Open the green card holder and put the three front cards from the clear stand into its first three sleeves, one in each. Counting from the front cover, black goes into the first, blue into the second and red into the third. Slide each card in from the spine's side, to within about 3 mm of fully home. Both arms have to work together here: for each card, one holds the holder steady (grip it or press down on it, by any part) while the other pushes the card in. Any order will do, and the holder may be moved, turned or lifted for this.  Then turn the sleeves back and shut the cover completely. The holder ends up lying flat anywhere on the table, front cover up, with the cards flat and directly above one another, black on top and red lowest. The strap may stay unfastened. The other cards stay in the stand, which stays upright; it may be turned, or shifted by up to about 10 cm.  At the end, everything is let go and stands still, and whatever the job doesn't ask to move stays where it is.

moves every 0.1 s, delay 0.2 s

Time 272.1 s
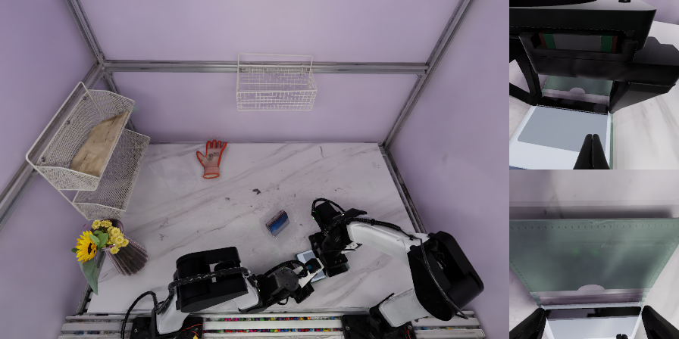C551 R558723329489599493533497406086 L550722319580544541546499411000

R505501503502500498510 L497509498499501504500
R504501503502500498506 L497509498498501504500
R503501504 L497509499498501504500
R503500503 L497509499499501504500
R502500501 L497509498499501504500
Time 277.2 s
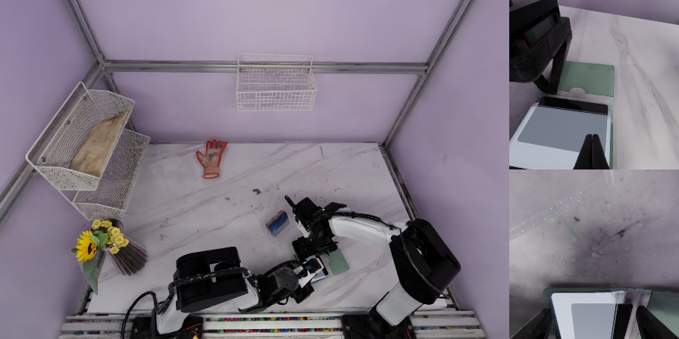C551 R548723335495600496594506534076 L550722319580544541546499411000

L497509498499501504500
L497509499498501504500
L497509499498501504500
R501501499 L497509499499501504500
L497509498499501504500
L497509498498501504500
L497509498498501504500
L497509498498501504500
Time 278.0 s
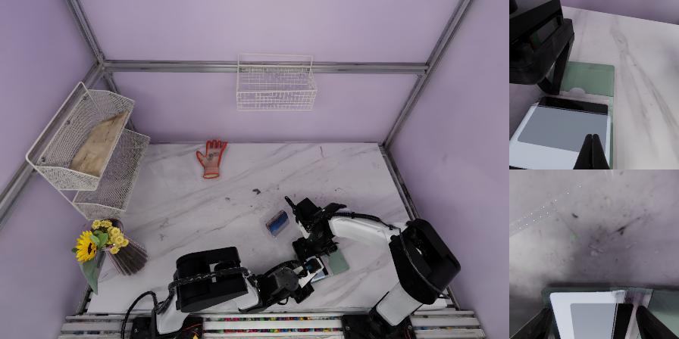C551 R549723335496600495594506534076 L550722319580544541546499411000

L497509498499501504500
L497509498499501504500
L497509499499501504500
L497509499498501504500
L497509499498501504500
L497509498499501504500
L497509498499501504500
L497509498498501504500
L497509499498501504500
L497509498499501504500
R499500500500500500495 L497509498499501504500
R498500500500500500495 L497509498498501504500
R497500499500500500494 L497509499498501504500
R497500500500500500494 L497509499499501504500
R496499500500501500494 L497509498499501504500
R496499499500501500494 L497509498498501504500
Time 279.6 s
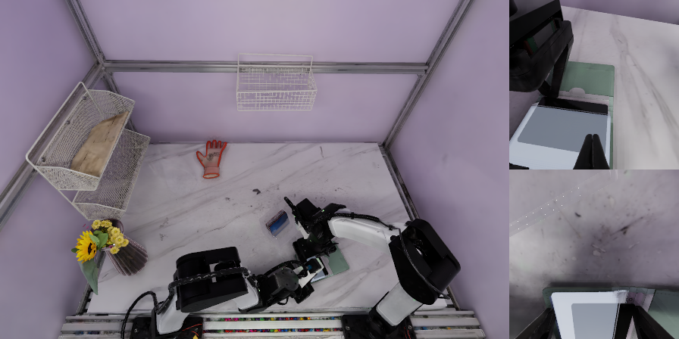C551 R548723334496600496594505535068 L550722319580544541546499411000

R497499500500501500494 L497509498498501504500
R498499500500501500494 L497509499499501504500
R499499500500501500494 L497509498499501504500
R499499501500501499494 L497509498499501504500
R499499500500501499494 L497509498498501504500
